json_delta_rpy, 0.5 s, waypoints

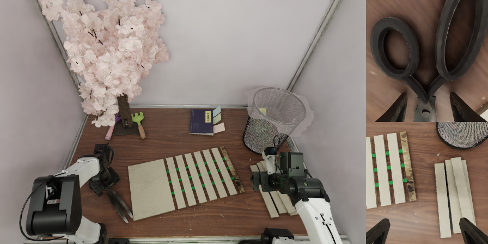R 214 -300 163, 53 6 -84, 10 -99 0, 91. L 233 330 16, 6 5 -100, 72 -69 1, 60. Camera -148 24 888, 66 -1 -75, 0 -100 2

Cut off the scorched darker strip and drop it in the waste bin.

{"right": {"position": {"x": 0.0, "y": -0.3, "z": -0.1}, "rotation": {"roll": -0.1, "pitch": 0.3, "yaw": -0.1}}, "left": {"position": {"x": -3.8, "y": -0.3, "z": -3.2}, "rotation": {"roll": -0.2, "pitch": 0.6, "yaw": 0.0}}}
